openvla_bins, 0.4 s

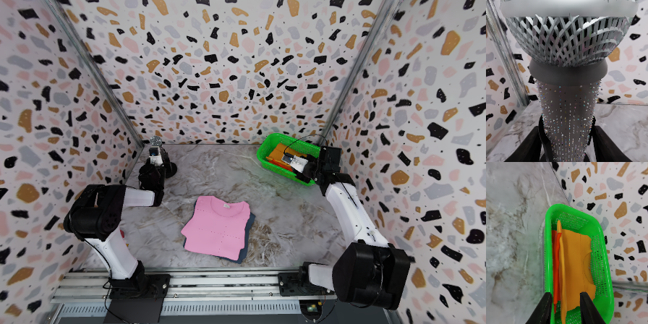R 224 10 732, -30 -20 93, 46 -89 -5, 25. L -401 -32 832, -22 -74 64, 97 -8 23, 50. Camera 798, 1 -64 -77

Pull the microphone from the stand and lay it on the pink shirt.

128 128 128 128 128 128 72 135 128 126 125 132 133 22
